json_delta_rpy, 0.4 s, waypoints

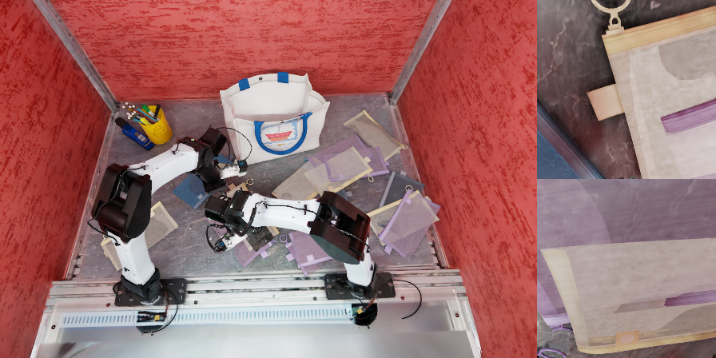R 174 -4 63, 18 -13 -97, 84 54 8, 91. L 325 116 51, 3 -15 -99, -95 -31 2, 3. Camera -115 -40 934, 47 -1 -88, -3 -100 -1

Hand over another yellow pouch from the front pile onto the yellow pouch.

{"right": {"position": {"x": -2.2, "y": -1.6, "z": -37.5}, "rotation": {"roll": 0.0, "pitch": 0.0, "yaw": 1.5}}, "left": {"position": {"x": 3.5, "y": -0.8, "z": -34.7}, "rotation": {"roll": 0.0, "pitch": -0.4, "yaw": 1.5}, "grip": 0.02}}
